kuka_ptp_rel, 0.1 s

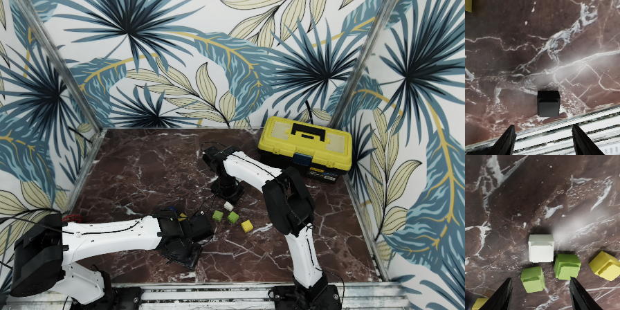R joints 37 120 95 -66 1 71, 312 -64 67, -2 -1 -100, -55 -83 2, 57. L joints -66 88 55 -55 -2 -46, 109 69 70, 3 -2 -100, -35 -94 1, 60. Camera -125 -67 881, 62 -2 -78, -1 -100 1

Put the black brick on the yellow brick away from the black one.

R: GRIP(56.6)
L: PTP_REL {A1 0.03, A2 -0.05, A3 -0.04, A4 -0.01, A5 0.04, A6 0.06}
L: GRIP(59.3)
